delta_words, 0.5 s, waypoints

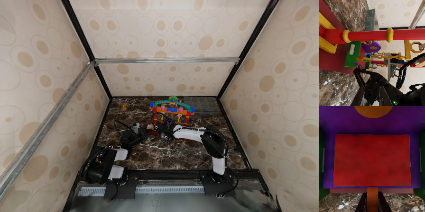R 73 838 421, 8 87 48, 99 0 -16, 12. L -64 764 401, 78 19 60, 20 -98 5, 18. Camera 897, 0 76 65, 100 0 0

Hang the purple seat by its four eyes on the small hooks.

R down 2 away 8 tipaway 0 close 12 L right 0 tipaway 0 open 1
